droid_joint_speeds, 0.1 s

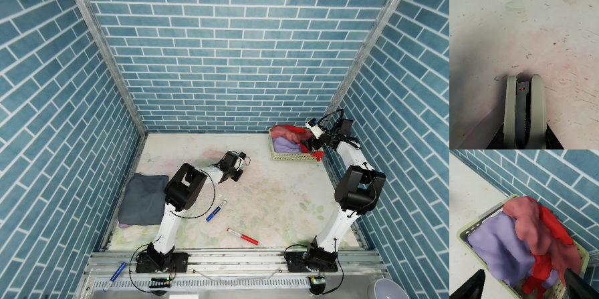R joints -19 115 98 -28 -36 -49, 536 -378 206, 73 38 -57, 60 -76 26, 82. L joints -35 128 79 2 5 6, 446 -28 18, 51 -47 -72, -68 -73 -1, 37. Camera -125 69 895, 64 -2 -77, -1 -100 2

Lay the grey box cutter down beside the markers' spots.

[0.01, 0.00, 0.02, -0.04, 0.04, 0.01, 0.12, 0.04, 0.00, 0.01, -0.08, 0.11, 0.06, 1.00]
